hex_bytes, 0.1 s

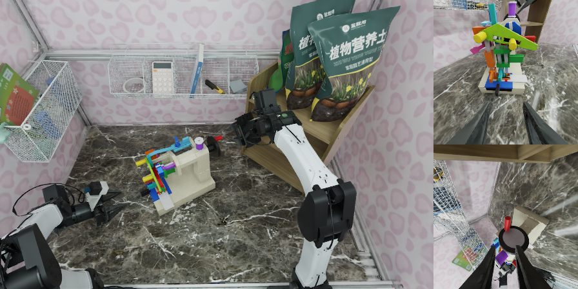R 47 625 571, -58 68 45, 36 71 -61, 32. L -329 749 391, 80 30 52, 54 1 -84, 49. Camera 879, -1 77 64, 100 1 0

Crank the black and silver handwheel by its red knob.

7E88087F8805808800A8F800800800800800800786
